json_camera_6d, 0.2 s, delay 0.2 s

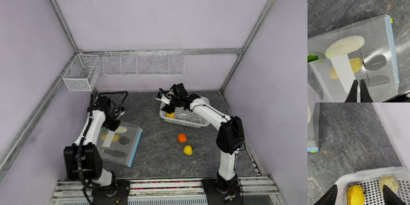R 69 17 898, -55 14 82, 35 -86 38, 73. L -237 154 827, 10 49 86, 87 38 -32, 6. Camera 886, 0 -64 -77
{"right": {"position": [0.069, 0.017, 0.898], "rotation": [-0.759, -0.494, -0.425, 0.346, -0.858, 0.379], "gripper": 0.073}, "left": {"position": [-0.237, 0.154, 0.827], "rotation": [0.483, -0.783, 0.391, 0.870, 0.379, -0.316], "gripper": 0.006}}

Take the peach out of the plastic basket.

{"right": {"position": [0.115, 0.012, 0.955], "rotation": [-0.842, -0.430, -0.325, 0.321, -0.885, 0.337], "gripper": 0.079}, "left": {"position": [-0.217, 0.132, 0.842], "rotation": [0.578, -0.798, 0.172, 0.789, 0.493, -0.367], "gripper": 0.007}}
